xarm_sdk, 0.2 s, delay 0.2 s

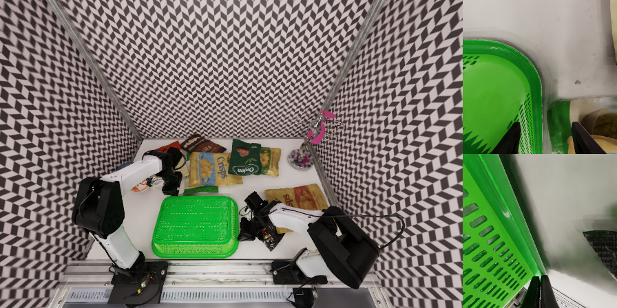R 119 -86 24, -27 57 -77, -21 -82 -53, 0. L 323 219 72, -2 0 -100, 100 0 -2, 52. Camera -45 -55 793, 64 1 -77, 0 -100 -1
right.set_servo_cartesian([118.6, -85.6, 24.2, -145.5, 20.1, -0.9])
right.set_gripper_position(0)
left.set_servo_cartesian([323.1, 219.1, 72.0, -178.9, 0.0, 89.8])
left.set_gripper_position(494)

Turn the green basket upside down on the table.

right.set_servo_cartesian([118.5, -91.5, 34.9, -145.6, 20.2, -0.9])
right.set_gripper_position(19)
left.set_servo_cartesian([332.4, 227.2, 92.3, -178.7, -0.2, 90.2])
left.set_gripper_position(336)
